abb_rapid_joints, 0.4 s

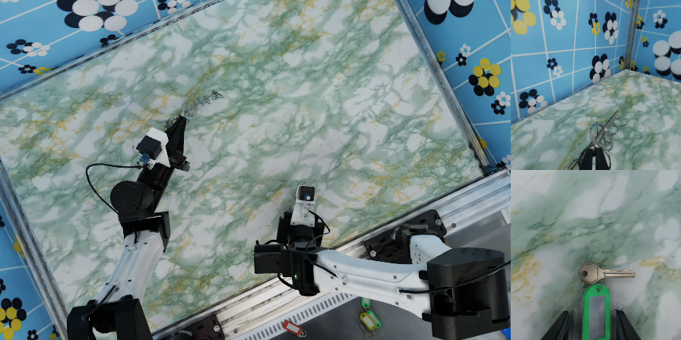R joints 68 101 54 -47 27 100, 172 -87 14, 40 -23 -89, -51 -86 0, 34. L joints -17 116 52 63 32 0, 462 63 155, 64 -77 -3, -77 -64 1, 2. Camera 281 -23 815, 4 -2 -100, -42 -91 0
T_ROB_R: MoveAbsJ [68.0,101.3,54.0,-47.0,27.1,99.8], vmax, fine, tool0;
T_ROB_R: g_MoveTo 33.6;
T_ROB_L: MoveAbsJ [-17.2,115.6,52.1,62.6,32.3,-0.2], vmax, fine, tool0;
T_ROB_L: g_MoveTo 1.9;

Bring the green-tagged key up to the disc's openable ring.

T_ROB_R: MoveAbsJ [68.1,101.3,53.6,-46.6,27.6,100.0], vmax, fine, tool0;
T_ROB_R: g_MoveTo 21.4;
T_ROB_L: g_MoveTo 0.0;
